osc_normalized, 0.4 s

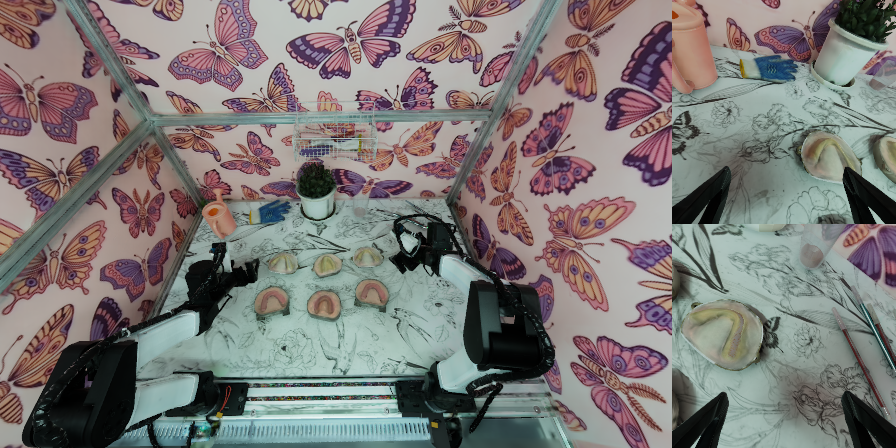R 411 -273 89, 61 35 -71, 64 -75 18, 95. L 364 262 103, 88 -20 -44, -10 -96 25, 95. Camera -49 -48 798, 64 0 -77, -1 -100 -1

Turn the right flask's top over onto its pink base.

[0.066, 0.144, -0.005, -0.118, 0.141, 0.399, -1.00, -0.032, -0.110, 0.085, -0.168, 0.033, -0.069, -1.00]
